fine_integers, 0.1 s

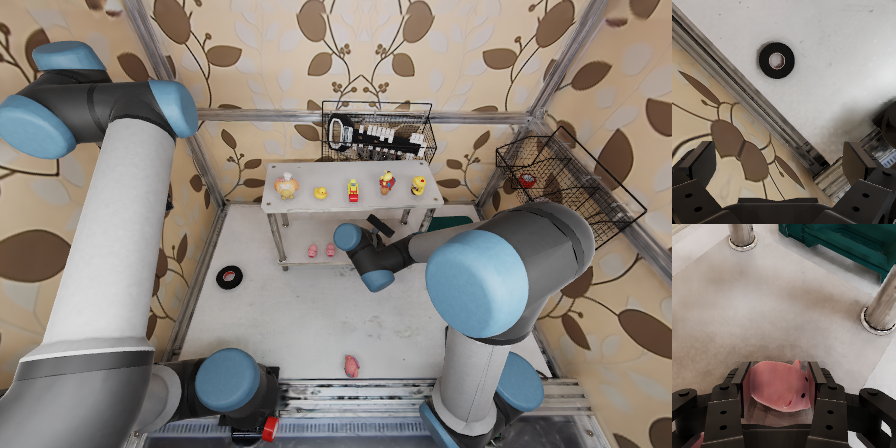R 441 -93 88, 43 -50 -75, -76 -65 0, 37. L 322 483 439, -1 0 -100, -68 -73 1, 85. Camera -132 81 880, 65 -1 -76, 0 -100 1
44118,-9339,8781,24507,-11313,9184,3690,32171,48254,43875,29156,-11517,-168,8496

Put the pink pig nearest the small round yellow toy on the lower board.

43938,-9207,8985,24504,-11312,9192,7170,32170,48251,43873,29162,-11519,-173,8494
